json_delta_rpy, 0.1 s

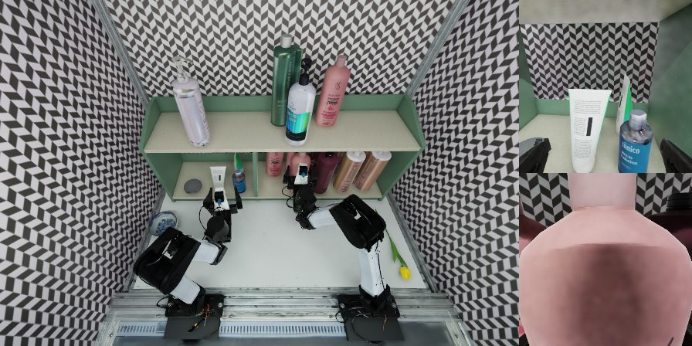R 493 -99 182, 99 -8 10, -9 -100 1, 93. L 364 216 206, 99 9 12, 9 -100 1, 94. Camera -110 65 899, 63 1 -78, 0 -100 -1

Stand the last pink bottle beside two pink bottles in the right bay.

{"right": {"position": {"x": -14.5, "y": -0.2, "z": 4.4}, "rotation": {"roll": 0.4, "pitch": -0.3, "yaw": -0.3}, "grip": 1.00}}
